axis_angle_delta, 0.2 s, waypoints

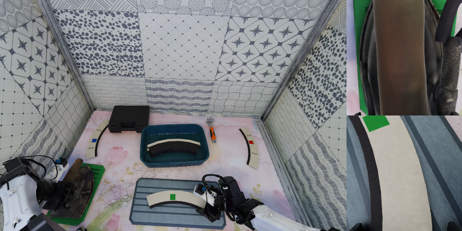R 190 -121 20, 25 61 -75, 92 -39 0, 79. L 170 453 116, 25 -1 -97, -4 -100 1, 75. Camera -55 14 820, 69 1 -72, 4 -100 2

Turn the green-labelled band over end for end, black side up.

right position: -0.4 -0.4 -0.5; rotation: -0.63 0.77 -0.02 1.6; gripper: 7.8
left position: 0.0 0.0 0.0; gripper: 7.5
